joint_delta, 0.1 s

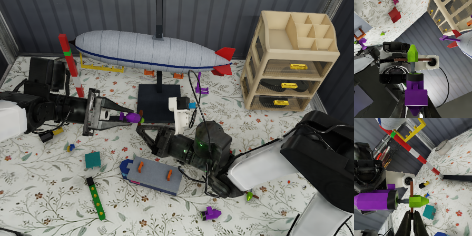R joints 47 98 30 66 -12 49, 269 46 164, 50 86 -4, 54 -35 -77, 3. L joints -14 79 50 -14 70 -99, 264 77 221, 1 -97 -23, 78 -14 61, 21. Camera -122 2 696, 63 -6 -78, -4 -100 5

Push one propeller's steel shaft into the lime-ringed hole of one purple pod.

R501494501500499500497 L500500500500500500489
